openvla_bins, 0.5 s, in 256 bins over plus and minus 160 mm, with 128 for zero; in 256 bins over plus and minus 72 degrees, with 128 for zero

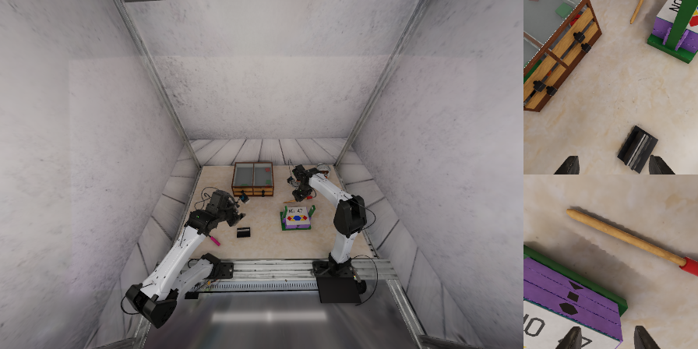R 230 145 894, 1 59 81, 81 -47 34, 40. L -106 181 723, 45 11 88, 60 69 -40, 50. Camera 902, 0 -65 -76

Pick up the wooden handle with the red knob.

132 126 153 124 104 79 98 128 128 128 128 128 128 146
